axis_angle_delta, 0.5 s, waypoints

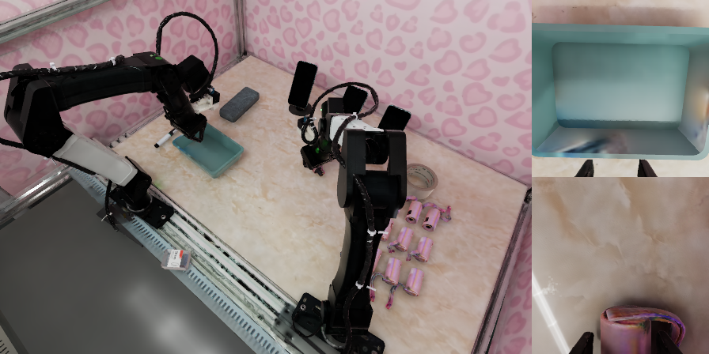R 389 -42 23, 17 32 -93, 87 -49 -1, 40. L 220 262 114, 18 -3 -98, -15 -99 0, 28. Camera -169 -224 733, 49 31 -81, 53 -84 0

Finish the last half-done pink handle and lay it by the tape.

right position: 0.0 -0.2 -0.3; rotation: -0.69 0.16 -0.71 0.9; gripper: 3.9
left position: 0.0 0.0 0.0; gripper: 2.9
